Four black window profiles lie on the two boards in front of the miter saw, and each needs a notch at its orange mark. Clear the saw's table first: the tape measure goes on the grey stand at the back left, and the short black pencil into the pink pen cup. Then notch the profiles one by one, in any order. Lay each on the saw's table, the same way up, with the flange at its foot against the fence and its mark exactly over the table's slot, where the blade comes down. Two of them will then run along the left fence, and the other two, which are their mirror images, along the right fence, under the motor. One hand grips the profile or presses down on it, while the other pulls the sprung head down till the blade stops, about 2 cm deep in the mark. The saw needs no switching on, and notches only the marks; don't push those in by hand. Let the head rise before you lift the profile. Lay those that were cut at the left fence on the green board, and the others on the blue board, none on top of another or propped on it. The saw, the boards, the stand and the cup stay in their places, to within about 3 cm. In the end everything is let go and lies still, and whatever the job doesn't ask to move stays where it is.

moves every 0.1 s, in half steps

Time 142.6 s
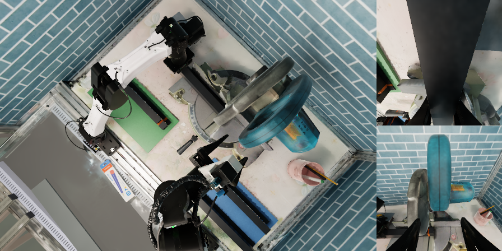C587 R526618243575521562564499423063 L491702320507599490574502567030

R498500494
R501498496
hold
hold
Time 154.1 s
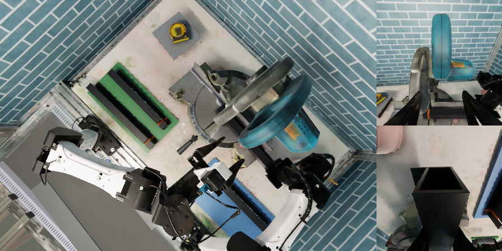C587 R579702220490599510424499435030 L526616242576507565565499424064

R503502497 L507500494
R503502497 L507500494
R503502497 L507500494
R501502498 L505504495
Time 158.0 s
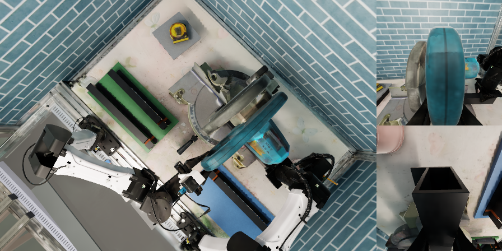C587 R579702220490599511424499435030 L516642234577501564564500423031

L486648479496494507490
L489650482496494507490
L491652484496494507490
L492660486494496510490
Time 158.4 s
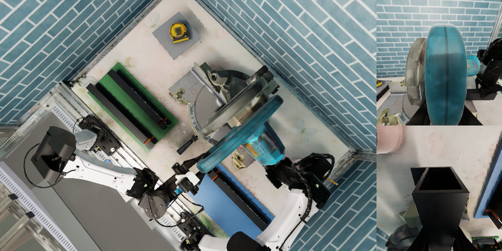C587 R579702220490599511424499435030 L514649232576498564564499424031

L494666487493496512490
L495662491493496512490
L496660493495494512490
L499656496496496514490
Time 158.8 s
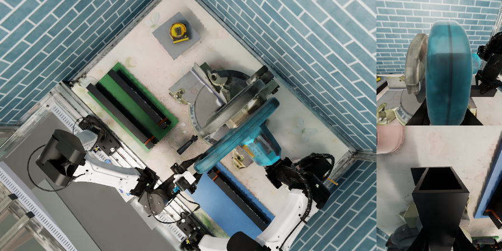C587 R579702220490599511424499435030 L513655231576496565565497424032

L501654498496496514490
L501628498494498516490
L503598497492500517490
L509550504491500519490
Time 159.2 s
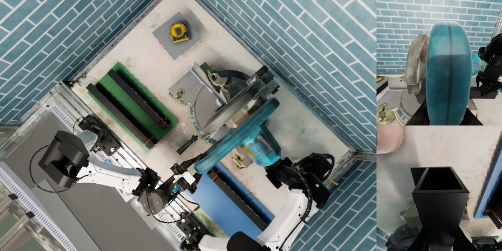C587 R579702220490599511424499435030 L513655231575496566566496425032

L517510508492500523490
L527458515494500523490
L538412523495502520490
L550392531496504516490
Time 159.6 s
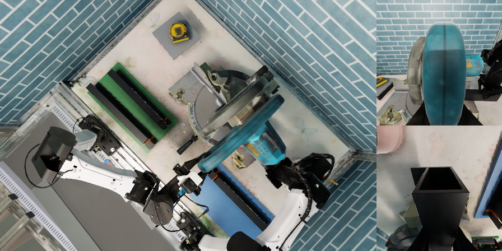C587 R579702220490599511424499435030 L516644234573502568568500427031

L558382537493508512490
L561396539494508510490
L558414537494506510490
L553440533494502510490
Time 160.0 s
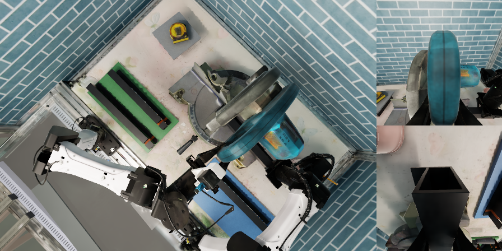C587 R579702220490599511424499435030 L526621242575505566566500425031

L549454532494502510490
L540470524494502510490
L532482518494500510490
L525494514496500509490
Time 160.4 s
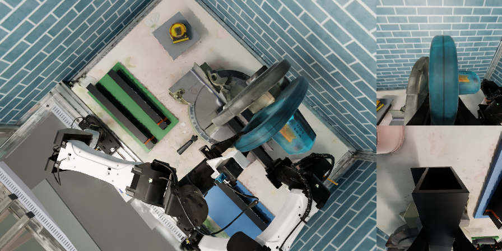C587 R579702220490599511424499435030 L533610248575506566566500425031

L521500509496500509490
L513512501496500507535
L507518496496500507535
L483534478498498507524
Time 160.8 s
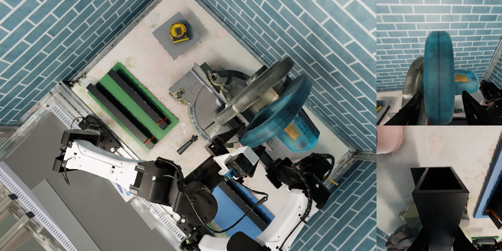C587 R579702220490599511424499435030 L536610249576509564564501424064

L462532467501496502500
L442530458501494498500
L425504461501492487500
L435470477496492480500
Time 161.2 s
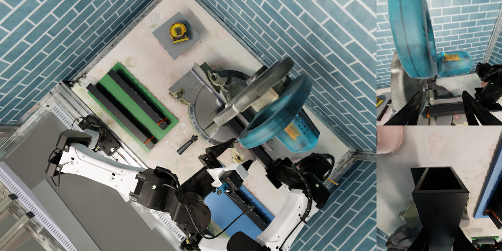C587 R579702220490599511424499435030 L532623239579513560560508420065

L449452504496488478500
L463448523496484480500
L469460530498484486500
L470468527500484492500
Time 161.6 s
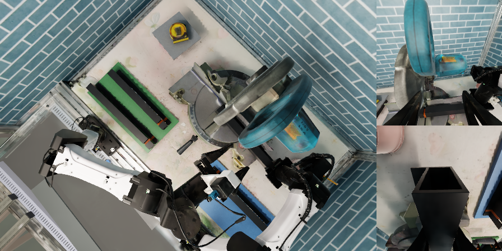C587 R579702220490599511424499435030 L530620237579510560560503420065

L470470527500484492500
L474474524498486494500
L478478519498490494500
L489490512499494498500
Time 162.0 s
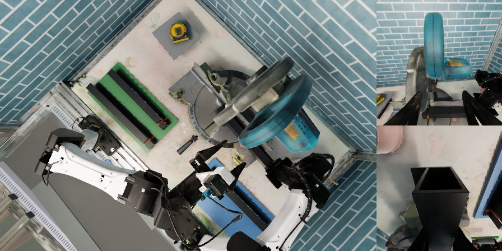C587 R579702220490599511424499435030 L526616240576507564565501424065

L497498505
L502504499
L505506496
L505506496
L505506496
L505504496
L505504496
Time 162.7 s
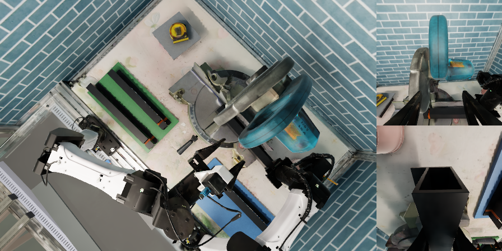C587 R579702220490599511424499435030 L526616241575507565566501424065

L505504496
L505504496
L505504496
L505504496
R492490486 L503504497
R484480473502500501490 L503504497
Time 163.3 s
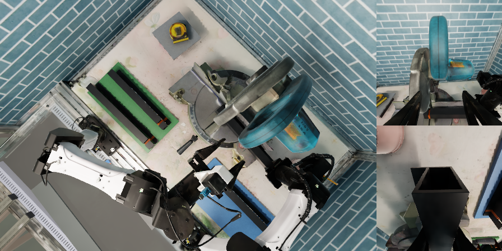C587 R578702220490599511424500435030 L526615241575507565566501424065

R473470447 L503506497
R465460427503494503490 L503504497
R456462388503490503490 L502504499
R449466363505484505490
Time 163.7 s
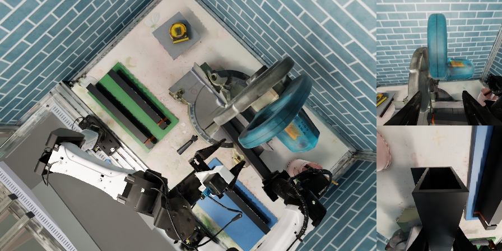C587 R574700205492599508420498440030 L526616241575507565566501424065

R438474349510480506490
R437478350512474505490
R437482358514470504490
R436484362516468506490
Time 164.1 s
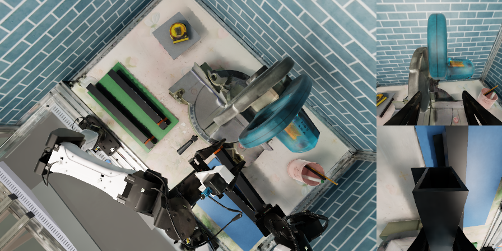C587 R567699176493600505419497441030 L526616241575507565566501424065

R435486365517466508490
R431484366519466509490
R430494387522464510490
R433504405524462510490
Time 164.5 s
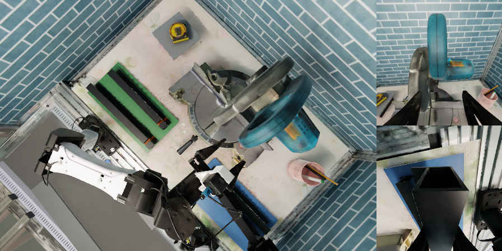C587 R559699147492600502419495441030 L526616241575507565566501424065

R448534455526462509490
R466556491527464507490
R485560521525468501490
R501554533526474497490
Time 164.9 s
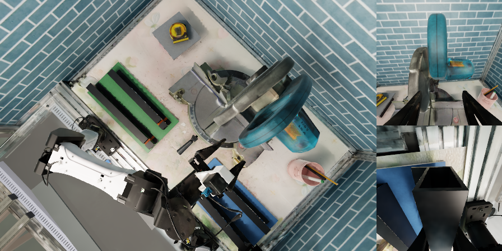C587 R552709139487599501425490434030 L526616241575507565566501424065

R510530535526482497490
R510512537526484497490
R507498538527486499490
R498494538527486501490
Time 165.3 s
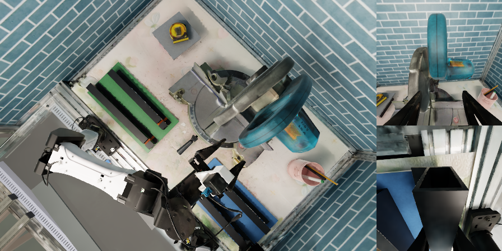C587 R555712139490600500426493433030 L526616241575507565566501424065

R494494539528488503490
R490494538526488505490
R490494538526490505490
R491494536524492504490
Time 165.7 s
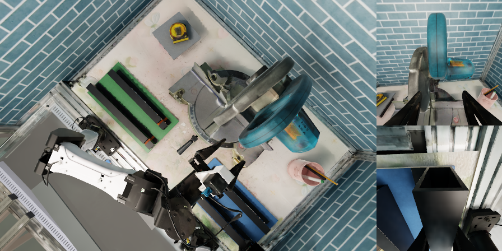C587 R554712140489599503429494430030 L526616241575507565566502424065

R494494531521496502490
R501494525517498501490
R503494518512500499490
R505496511508502498490
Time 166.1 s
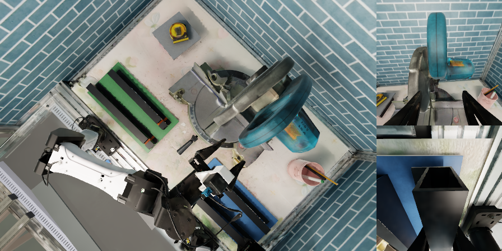C587 R553712143487599510431498428030 L526616241575507565566502424065

R506496507
R505496503
R504496499
R503498497
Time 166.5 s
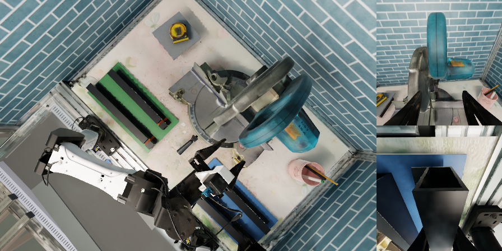C587 R553711143488599512430500428030 L526616241575507565566502424065

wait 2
R502508499
R504516499497502497490
R504526501
R504538501495502495490
R500542500493502498490
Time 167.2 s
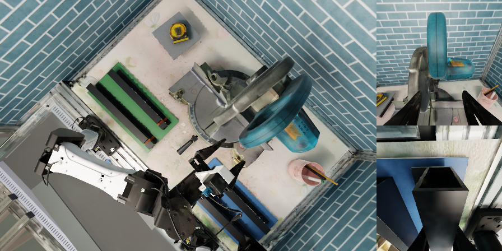C587 R554713143490599511429501429030 L526616241575507565566502424065

R502542499493500498490
R504532499493498498534
R503526497494498500534
R499520498494498500529
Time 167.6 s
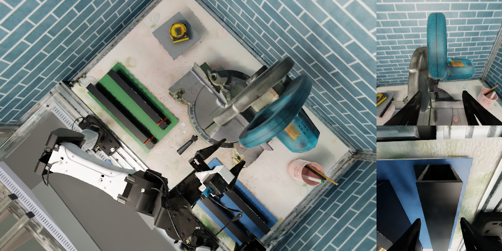C587 R554716144491599511429501430062 L526616241575507565566502424065

R501520498
R501504496
R501488496
R501448496
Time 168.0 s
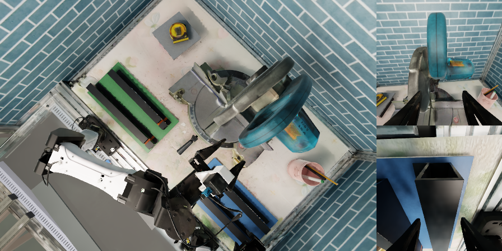C587 R554715144490599511429500430063 L526616241575507565566502424065

R503410495
R505406495
R495424495
R482464497496500507500
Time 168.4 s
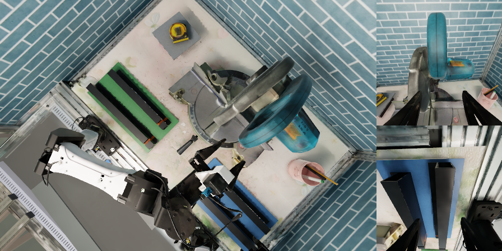C587 R556702144493599511429503430063 L526616241575507565566502424065

R482486497496500507500
R493496496495498504500
R500498494
R505498495
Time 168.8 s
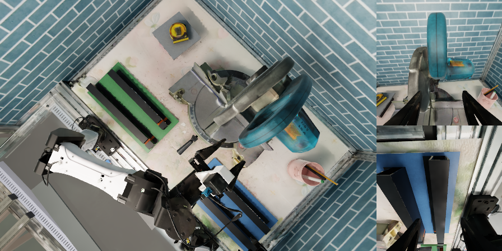C587 R554701144490599511429500430063 L526616241575507565566502424065

R507498494
R507498494
R507498494
R505498495
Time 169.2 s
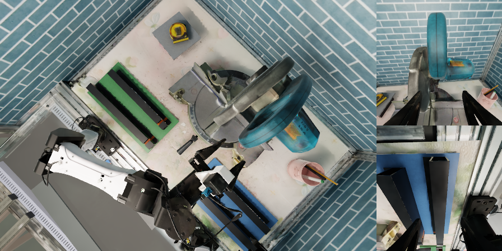C587 R554701144490599509429500429063 L526616241575507565566502424065

R505500496
R503500497
hold
hold
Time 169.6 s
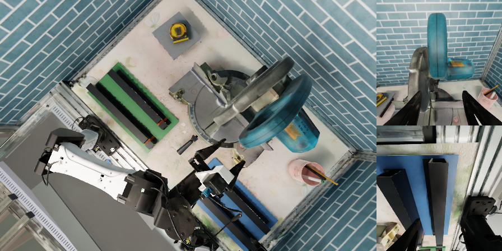C587 R554701144490599508429499429063 L526616241575507565566502424065

hold
hold
hold
hold
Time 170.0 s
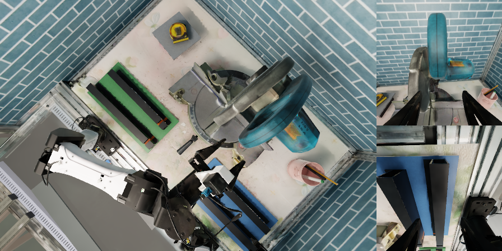C587 R554701144491599508429499429063 L526616241575507565566502424065

hold
hold
hold
hold
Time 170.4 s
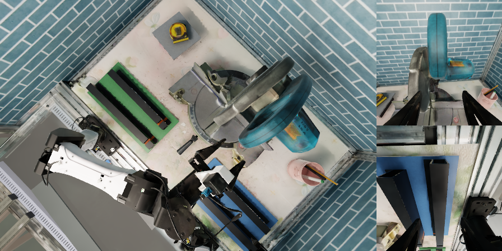C587 R554701144491599508429500429063 L526616241575507565566502424065

hold
hold
hold
hold
